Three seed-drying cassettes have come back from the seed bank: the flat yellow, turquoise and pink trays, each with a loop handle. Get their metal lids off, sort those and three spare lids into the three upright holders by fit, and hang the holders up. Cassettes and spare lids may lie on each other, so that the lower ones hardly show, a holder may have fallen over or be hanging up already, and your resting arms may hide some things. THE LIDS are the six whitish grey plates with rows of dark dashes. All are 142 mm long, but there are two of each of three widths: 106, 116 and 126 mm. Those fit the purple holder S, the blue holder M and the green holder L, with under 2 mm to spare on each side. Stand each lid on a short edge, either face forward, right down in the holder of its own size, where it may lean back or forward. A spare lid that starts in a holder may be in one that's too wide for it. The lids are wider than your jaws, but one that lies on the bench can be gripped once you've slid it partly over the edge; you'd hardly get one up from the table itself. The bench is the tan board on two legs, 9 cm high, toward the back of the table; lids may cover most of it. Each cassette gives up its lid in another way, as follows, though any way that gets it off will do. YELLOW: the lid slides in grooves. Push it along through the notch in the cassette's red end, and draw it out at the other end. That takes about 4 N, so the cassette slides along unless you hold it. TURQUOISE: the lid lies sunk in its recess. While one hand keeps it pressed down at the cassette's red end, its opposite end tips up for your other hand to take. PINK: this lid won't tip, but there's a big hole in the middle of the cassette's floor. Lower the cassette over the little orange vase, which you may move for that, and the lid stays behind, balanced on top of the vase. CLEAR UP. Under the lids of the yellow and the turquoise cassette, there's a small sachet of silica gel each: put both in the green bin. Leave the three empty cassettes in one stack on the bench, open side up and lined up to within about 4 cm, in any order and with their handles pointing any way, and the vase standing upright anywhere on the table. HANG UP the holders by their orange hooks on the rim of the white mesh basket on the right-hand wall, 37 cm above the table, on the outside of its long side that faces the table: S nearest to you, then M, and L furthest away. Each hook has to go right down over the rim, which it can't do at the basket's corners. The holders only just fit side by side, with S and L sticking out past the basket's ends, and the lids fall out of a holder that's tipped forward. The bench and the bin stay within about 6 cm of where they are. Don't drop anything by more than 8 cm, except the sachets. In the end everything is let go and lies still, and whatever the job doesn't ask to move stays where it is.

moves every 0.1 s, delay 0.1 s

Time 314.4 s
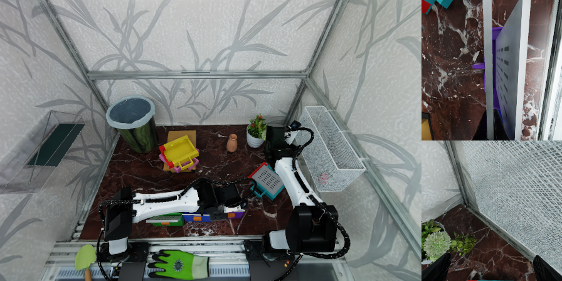C550 R592657378568542561567500426091 L513695316523594524505523403004

L497504501
L497504501
L497504500
L498504500
L498504500
L498504499
L498504499
L498504499
L498504500
L498504499
L498504499
L498504499499500502514
L498504500499500502514
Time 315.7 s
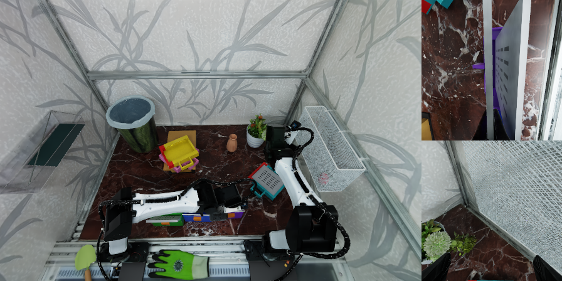C550 R592657378568542561567500426091 L513696316523594524505524403005

L498503500499500502511
L500497500
L501493500
L501493500
L500489499
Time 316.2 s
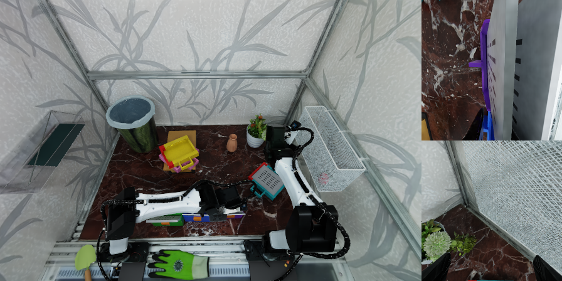C550 R592657378568542561567500426091 L512698316520595524505523403017

L500485498
L499475496
L500465495
L501460494500500496500
L501460494501500495500
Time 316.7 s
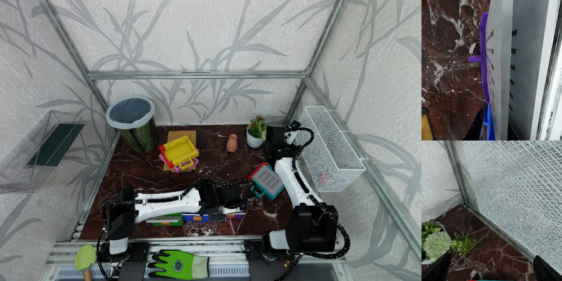C550 R592657378568542561567500426091 L510696315517596523504523403017

L500468494501501495500
L501476495500501496500
L503481495500501496500
L505483496501501496500
L506484497501501495500
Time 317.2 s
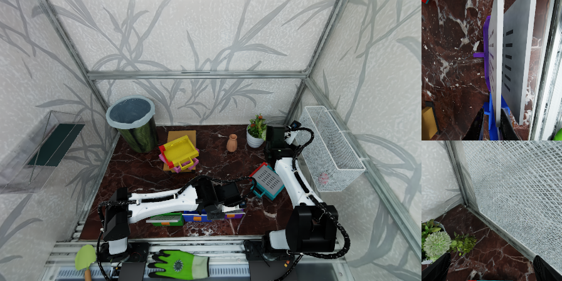C550 R592657378568542561567500426091 L509691315517596523505523403017

L506484497501501495500
L506485497501501495500
L504488498500500496500
L503493499
L501498500
